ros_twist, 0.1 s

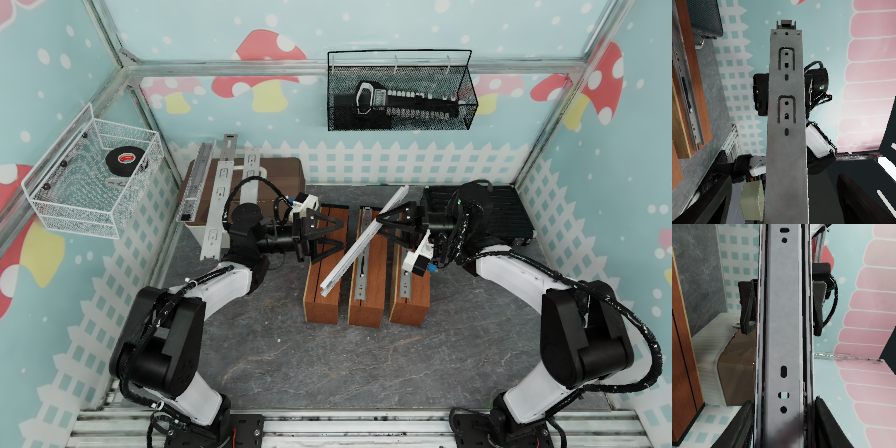R 349 -48 284, 5 100 -3, -7 3 100, 41. L 322 48 277, 5 -100 4, -6 4 100, 72. Camera -127 57 873, 63 -1 -78, 0 -100 1

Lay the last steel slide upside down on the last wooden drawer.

right_twist: {linear: {x: 0.000, y: 0.000, z: 0.000}, angular: {x: 0.00, y: 0.00, z: 0.00}}
right_gripper: {position: 0.000}
left_twist: {linear: {x: -0.003, y: -0.136, z: 0.004}, angular: {x: 0.01, y: 0.02, z: -0.09}}
left_gripper: {position: 0.072}
